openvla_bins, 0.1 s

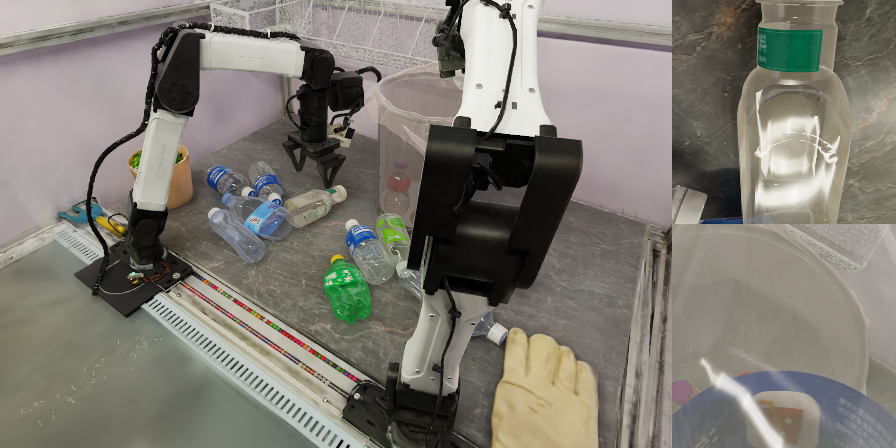R 207 -254 602, 22 -11 97, 97 -10 -23, 54. L -51 -114 877, -4 79 61, 70 46 -55, 91. Camera 577, 0 -78 -63

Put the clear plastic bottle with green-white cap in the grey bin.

133 119 134 138 129 131 36 128 133 132 128 130 128 255
